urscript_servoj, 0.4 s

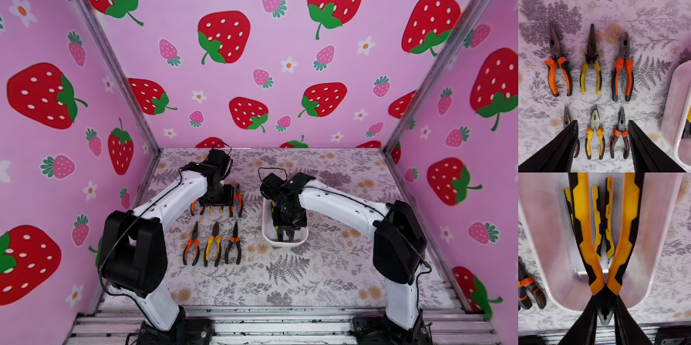R joints 46 117 97 -69 6 49, 292 -35 94, 9 -4 -99, -7 -100 4, 23. L joints -17 102 80 -52 -5 -16, 376 204 120, 26 0 -97, -1 -100 0, 65. Camera -49 63 797, 64 0 -77, -1 -100 -1
servoj([0.7982, 2.0447, 1.6867, -1.2064, 0.1040, 0.8475]) # right
rq_move(191) # right
servoj([-0.3001, 1.7745, 1.3965, -0.9108, -0.0827, -0.2827]) # left
rq_move(77) # left

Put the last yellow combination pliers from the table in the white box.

servoj([0.7975, 2.0764, 1.5247, -0.9654, 0.1226, 0.8449]) # right
rq_move(255) # right
rq_move(75) # left
